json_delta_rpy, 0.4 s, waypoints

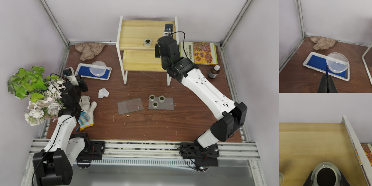R 429 -105 352, 93 -1 -36, -1 -100 1, 33. L 334 344 199, 96 11 -26, 13 -99 8, 2. Camera -146 -8 949, 46 3 -89, 2 -100 -2

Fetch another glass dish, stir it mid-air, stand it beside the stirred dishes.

{"right": {"position": {"x": -10.5, "y": -0.6, "z": 20.1}, "rotation": {"roll": 0.1, "pitch": -0.1, "yaw": -0.1}, "grip": 0.28}, "left": {"position": {"x": -0.1, "y": -0.2, "z": 0.1}, "grip": 0.00}}
